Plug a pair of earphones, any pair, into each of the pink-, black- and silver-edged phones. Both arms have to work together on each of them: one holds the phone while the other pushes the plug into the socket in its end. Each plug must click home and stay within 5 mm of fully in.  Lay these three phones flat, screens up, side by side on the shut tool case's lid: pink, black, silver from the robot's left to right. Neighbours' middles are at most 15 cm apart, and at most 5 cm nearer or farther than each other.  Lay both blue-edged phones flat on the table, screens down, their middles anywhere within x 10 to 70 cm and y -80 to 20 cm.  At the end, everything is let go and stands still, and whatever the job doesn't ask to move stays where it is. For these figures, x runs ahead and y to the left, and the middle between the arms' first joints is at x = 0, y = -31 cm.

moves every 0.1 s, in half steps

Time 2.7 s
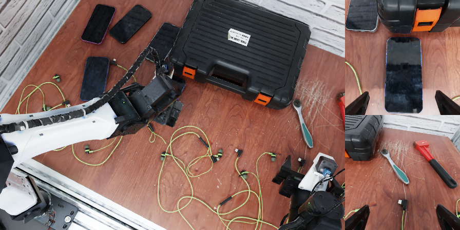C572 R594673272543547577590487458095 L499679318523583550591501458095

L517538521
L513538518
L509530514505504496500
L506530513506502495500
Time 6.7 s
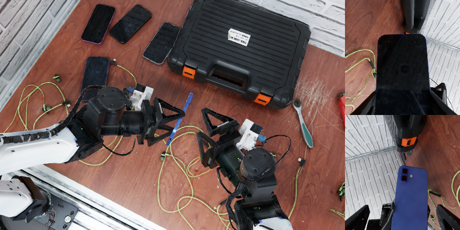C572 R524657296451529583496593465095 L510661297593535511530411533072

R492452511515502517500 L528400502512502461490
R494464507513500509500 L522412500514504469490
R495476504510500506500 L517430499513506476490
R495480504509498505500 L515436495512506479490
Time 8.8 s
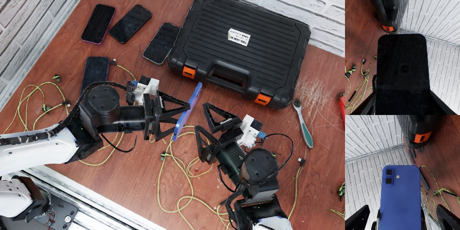C572 R523651298450519584488595471095 L514648297598517511514405528072

L500504500
L500504500
L500504500
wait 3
R493502512
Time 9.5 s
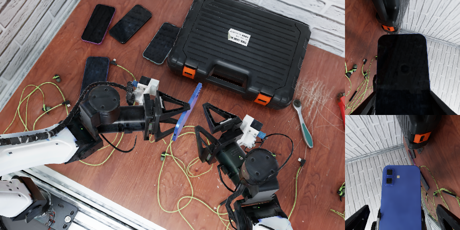C572 R523651298450520584488595471095 L514649297598518511514405528072

R483502526
R478504537
R477504540498502501500
R483506539
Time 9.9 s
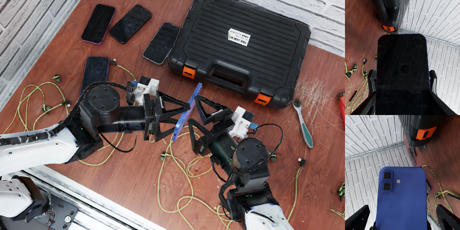C572 R518652303448519583489595471095 L514649297598518511514405528072

R485506538498506501500
R494508525498508501500
R502506513496508502500
R509504505496506502460
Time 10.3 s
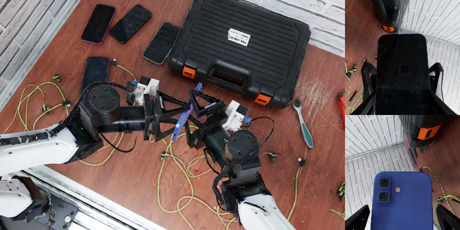C572 R515653307449520583490595471086 L514649297598518511514405528072

R509502505498506501460
R509500505499506503460
R508500503498506501460
R508500503498504501460
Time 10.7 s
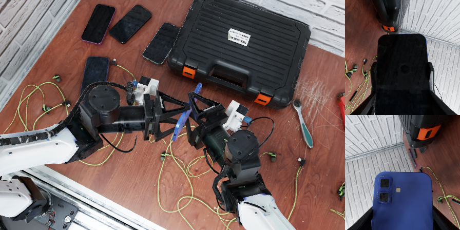C572 R516653307449520584489595471072 L514649297598518511514405528072

R508500503498504501460
R508500503
R508500503
R508500503
R505500502
R505500502
R504502503
R505500502
R503500501
L500500500500500500524
L500500500500500500524
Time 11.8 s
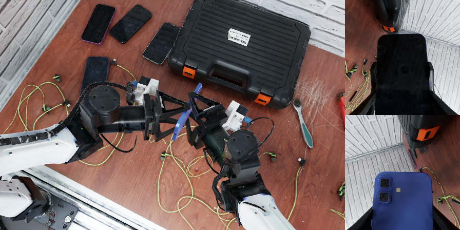C572 R516654307451522584489594469072 L514649297598518511514405528084

L500500500500500500521
R492486497507494501490 L498506501
R489480496510492502490 L497508499
R488480497510492502490 L498508501
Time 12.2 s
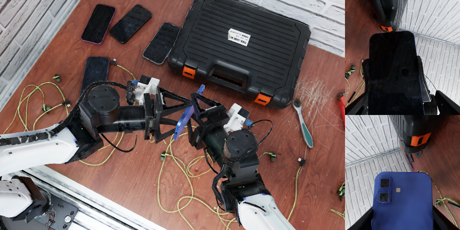C572 R517655307453524585488594467072 L514648297598517512513405527094

R490482498509494500490 L472470498
R492484497509494500490 L448432494
R486492504509486482490 L413448504506500517500
R481508511505478464490 L389482517513500532500
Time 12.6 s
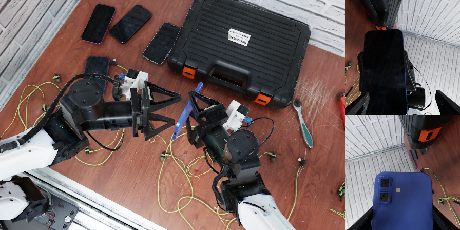C572 R516652307449520584491595472072 L506637299597516515513403522095

R471514523505464436490 L387552533518500558500
R463512533509454416490 L395618534513502580500
R460514532508446399490 L399646530512504592500
R458524524505442389490 L395648530515504592500
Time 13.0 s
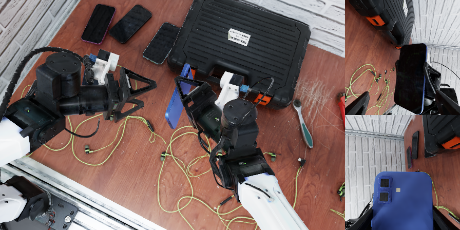C572 R510645316443531576531594485072 L491644309587542524541409510095

R459544515500440383490 L387640533519502593500
R460558508495438378490 L383630538522502594500
R458598500492438375490 L381608543524500593500
R463628496491438374490 L381590548526500592500
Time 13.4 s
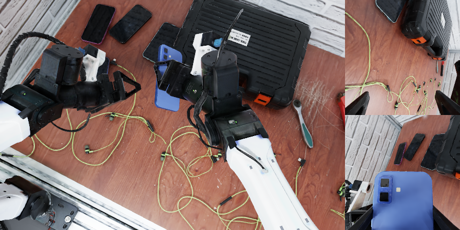C572 R502643325447554566577564509072 L476660317563570533574433499095

R473678490491442378490 L377578549528498591500
R482708491491446383490 L375572553528496591500
R495718489491454398490 L375568553528494591500
R501704493494460412490 L375562555529494588500
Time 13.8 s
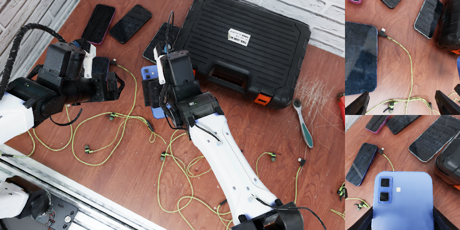C572 R495672326465577553593519533072 L461669326532583547595468492095

R508654494498474439490 L392556547524494575500
R512604497500486462490 L408554539520494561500
R512556501502494481490 L433546518509494542500
R507538501504498489490 L455536504501496526500
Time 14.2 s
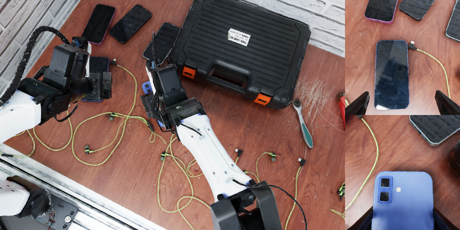C572 R496687326475583550591503541072 L452674332510582556599494490095

R506536495498498492490 L469522495499496516500
R507540488494500492490 L475522490496496511500
R508538483492500493490 L478524486493496508500
R508538483490502494490 L479526483493496508500
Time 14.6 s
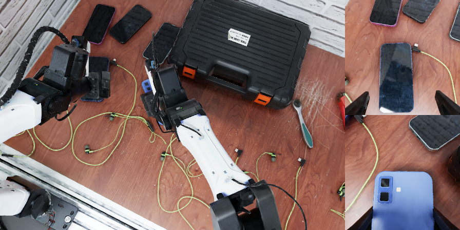C572 R496687327475581553591501542072 L450674333507581558600498490095

R508538480490502494490 L482524484492496506500
R508536480490502494490 L488518488494498505500
R507534481490502494490 L492510493
R505526487491500495490 L496508495
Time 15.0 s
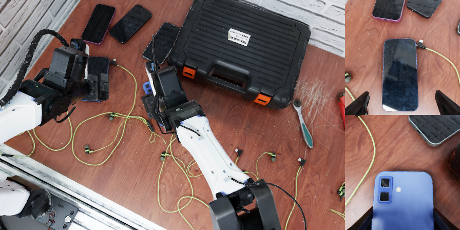C572 R497689327476581553591500542072 L448676332504582557600500492095

R503522488492500497490 L497506495
R503520488492500497490 L499506494
R503520488492500497490 L500504496
R503520488492500497490
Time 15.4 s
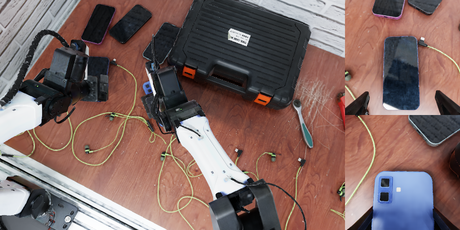C572 R497689327476581553591500542072 L448677331504583556600501492095

R503520488492500497490
R504520489492500497490
R504518489494500496490
R504518489495500498490
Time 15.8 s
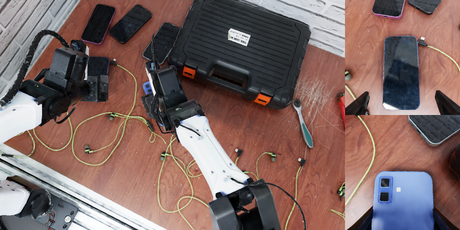C572 R497689327476582552591500542072 L448677331504583556600501492095

R504518489495500498490
R504508489495500498518 L501514515
R504498489495500498518 L499528531
R504494489495500498517 L499538536
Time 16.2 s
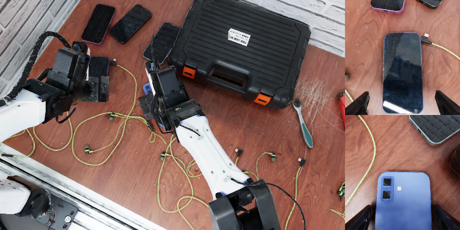C572 R496689326476582552591500542088 L446681332502585553600503492095

R504488489 L504532536506502495500
R503474492 L512522530512504492500
R504462494 L513522523512504492500
R503392492 L513526518510504493500
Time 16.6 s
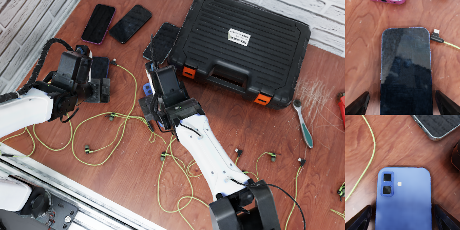C572 R497689324478585548591500542089 L446688334501585553600503492095

R503324492 L513526518507502492500
R511284486506508517500 L512514516507502492500
R500500500500500500500 L500500500500500500500
R500500500500500500500 L500500500
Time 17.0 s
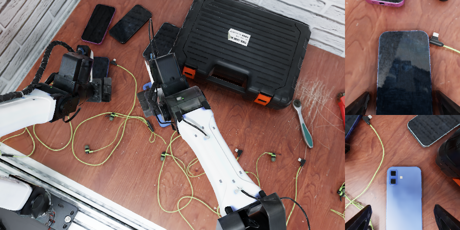C572 R498678322479587544591501541089 L447689335503583555600502492095

R499520507 L497500493
R496482511 L497500493
R490436527517498508500 L497500493
R487422533522498509500 L497500493
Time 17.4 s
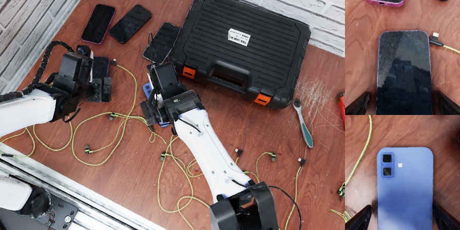C572 R499688319483591537591501541089 L447689335503583555600502492095

R487424533522498509500 L497500493
R489426532521498508500 L497500493
R488428530521500508500 L497500493
R490434527520500508500 L497502495
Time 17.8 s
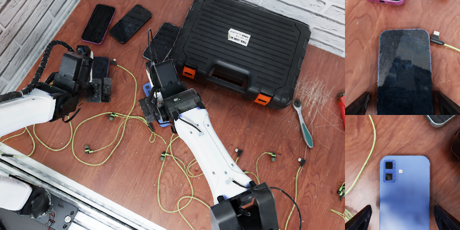C572 R498685321481590540591501541089 L446689335502584554600502492095

R493446519514500507500 L498502496
R496464511509500505500
R499486503
R502506499
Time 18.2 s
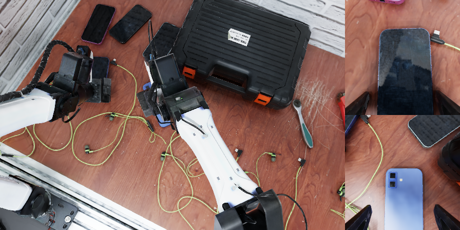C572 R497678324479586546591501541089 L446689335502584554600502492095

R503512496
R503510496
R504454494 L499502498500500500460
R506398493 L499504498500500500460
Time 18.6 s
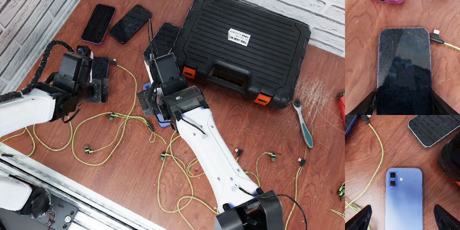C572 R497677323479587545591501541089 L446689335502584554600502492077

R508356485 L498504501500500500460
R513354472 L498504501500500500460
R533402444483516521500 L498504501500500500460
R545442428473532546500 L498504501500500500460
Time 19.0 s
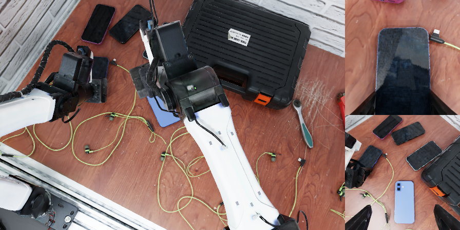C572 R497645322473581553592505539089 L446689334502584554600502492072

R550486423466544569500 L498446501
R548464453480558589500 L498386501
R537444476495564602506 L504350500501500497490
R524436484502566607506 L515328513508500489490
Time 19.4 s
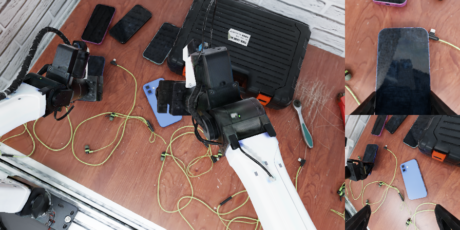C572 R509644309460576551590542509093 L445678332500587549600505492072

R516450488503566609500 L558358492501500464490
R517466490504564611500 L596398459485500441490
R523478492504564611500 L628426433471500421490
R530478493504566611500 L650426424467502407490
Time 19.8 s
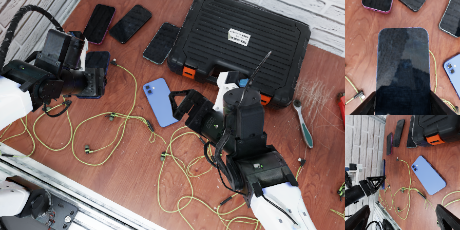C572 R513645302449555566558578479094 L455667325517590540599484493072

R532468494506566610500 L662408430469500397490
R537460494509566608500 L667390436472498394490
R537464498511558592500 L671382437473498391490
R536474501513550578500 L673380436472498389490
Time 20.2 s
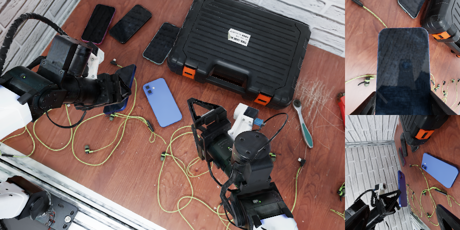C572 R517647298450536579515593467094 L472660315547584526587451502072

R526472508511534552500 L670394435471500388490
R519472511511522532500 L669402436468500387490
R510472511509512520500 L666406439472502385490
R508486507507508510500 L667398445476502383490
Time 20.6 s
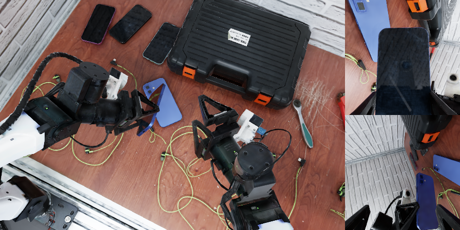C572 R520644299455524586492595470094 L492660301576563513561423520072

R506496504503506507500 L648398461484502392490
R505502502 L632404471490500399490
R504508500 L599402480498502417490
R502512499 L570396489505504431490
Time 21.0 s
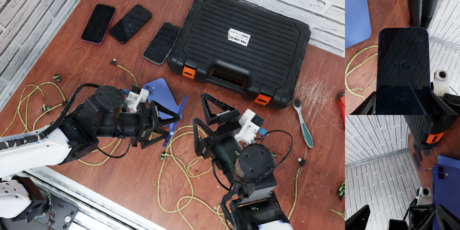C572 R521642300457520588488595472094 L508663294591540509535413534072

R500510500 L547386502513502443490
R500510500 L533384509517502452490
R500510500 L525398506519504460490
R497510499 L521416503516504468490
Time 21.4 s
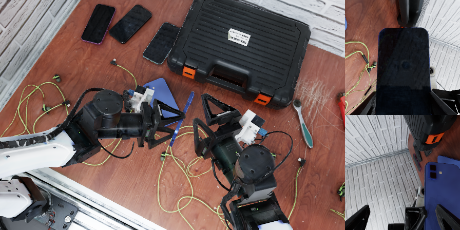C572 R521642300457520588488595473094 L511658295595530510525409534072

R497508499 L518424500516506473490
R498508501 L515430499515506475490
R498508501 L513438500514506478490
R498508501 L512444501513504481490
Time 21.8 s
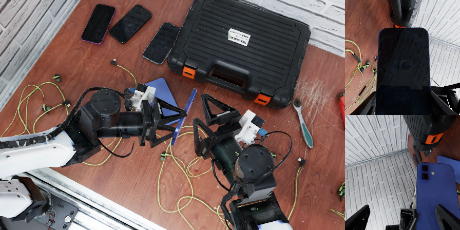C572 R521643300457520588488595472094 L512654295596524510520408532072

R500506500 L510452502513502485490
L508462503510502489490
L506474504507500492490
L504488503
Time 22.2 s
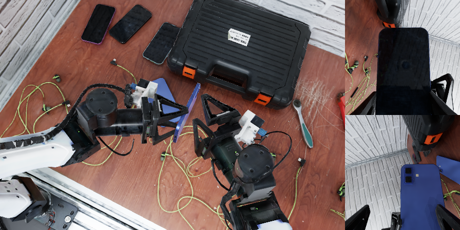C572 R521643300457521588488595472094 L513648295598518510514405528072

hold
L500506500
L500506500
L500506500
L500506500
L500506500
L498506501
L499506503
L499506503
L499506503
L499506503
R492510506502496499500 L498506501
R484520514 L498506501
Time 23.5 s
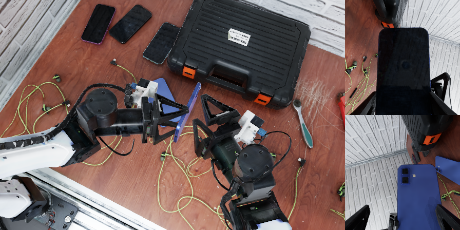C572 R521645300457522588489595471094 L513648295598517510514405527072

R477528522503492501500 L498506501
R472522524505490502500 L500506500
R471506527512490503500 L500504500
R468490531518490505500 L500504500
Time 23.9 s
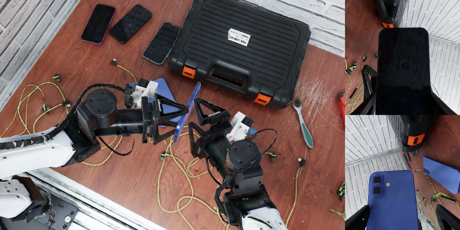C572 R518655302455527585491593466094 L513648295598517511514405527072

R474472525518492505500 L500504500
R480464518518492505500 L501502497
R483460510515494504460 L501500493
R483460510515494504460 L501500493
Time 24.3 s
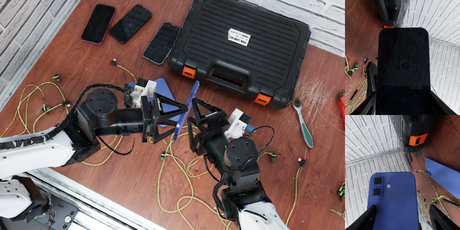C572 R518656304454524586490594468076 L512649296598518512514405528072

R482464509512494503460 L501498493
R484470508510494502460 L501498493
R482476504508492503460 L501498493
R484488499504492503474 L503496492
